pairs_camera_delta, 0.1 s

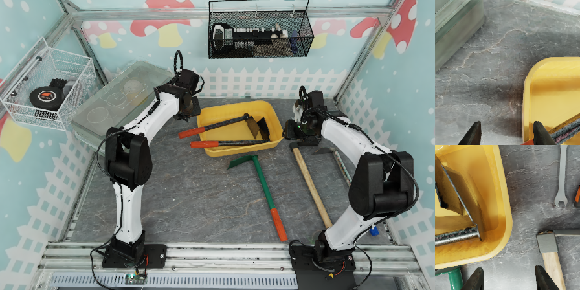R 282 -42 886, -14 12 98, 98 12 13, 43. L -118 -131 917, -2 6 100, 97 -24 4, 46. Camera 829, 0 -57 -82

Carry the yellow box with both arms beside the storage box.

R: position x=+2 y=-11 z=-1 rotation rx=+2.8 ry=+0.4 rz=+1.6 grip=+1 | L: position x=+21 y=+3 z=+17 rotation rx=-1.1 ry=+6.2 rz=+1.9 grip=-1
